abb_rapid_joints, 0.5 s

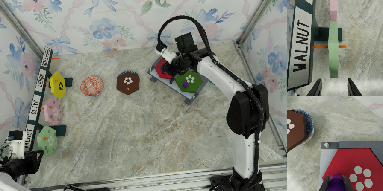R joints 19 125 109 -38 -18 -23, 516 -78 138, 42 46 -78, 73 -69 -1, 19. L joints 67 66 50 -63 35 63, 171 454 151, 58 -9 -81, -3 -100 9, 38. Camera 3 52 853, 47 -2 -88, -9 -100 -2
T_ROB_R: MoveAbsJ [19.0,125.1,109.3,-38.2,-17.9,-22.5], vmax, fine, tool0;
T_ROB_R: g_MoveTo 19.1;
T_ROB_L: MoveAbsJ [67.5,66.0,50.3,-63.4,34.7,62.6], vmax, fine, tool0;
T_ROB_L: g_MoveTo 38.3;

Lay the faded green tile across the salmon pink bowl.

T_ROB_R: MoveAbsJ [17.9,124.3,113.3,-43.4,-18.2,-23.2], vmax, fine, tool0;
T_ROB_R: g_MoveTo 0.0;
T_ROB_L: MoveAbsJ [63.2,66.6,47.3,-56.7,33.7,56.9], vmax, fine, tool0;
T_ROB_L: g_MoveTo 38.5;
